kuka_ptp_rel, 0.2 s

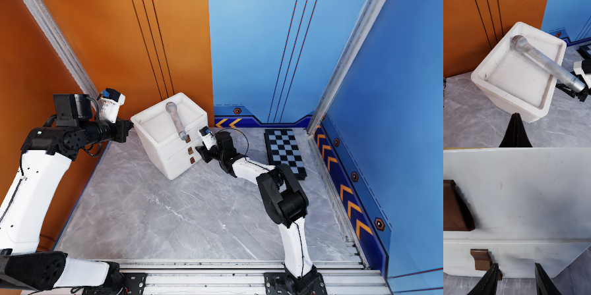R joints 30 124 85 18 -17 -5, 507 36 140, 63 69 -35, 73 -68 -2, 41. L joints -2 86 101 -50 13 10, 411 247 363, 79 -27 -55, -32 -95 0, 0. Camera -58 -63 795, 65 0 -76, 0 -100 -1

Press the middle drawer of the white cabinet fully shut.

R: PTP_REL {A1 0.22, A2 1.70, A3 1.13, A4 -0.09, A5 0.83, A6 0.23}
R: GRIP(40.9)
L: GRIP(0.4)
